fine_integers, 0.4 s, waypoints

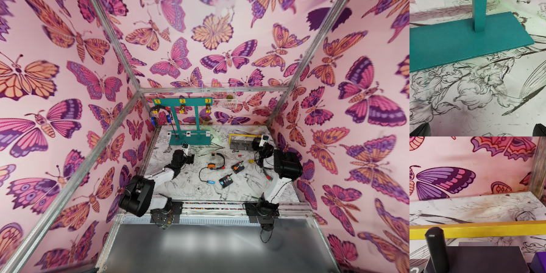R 477 -384 95, 98 -8 -18, -9 -99 -5, 64. L 352 187 93, 81 -26 -52, -29 -96 3, 85. Camera -107 35 872, 63 3 -78, 2 -100 -2
47724,-38389,9545,23935,-1637,20011,6391,35175,18693,9282,25823,-3558,14348,8478

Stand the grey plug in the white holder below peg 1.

47916,-38964,9435,23973,-1650,19970,4940,39100,23165,9602,25007,-2107,16948,8626
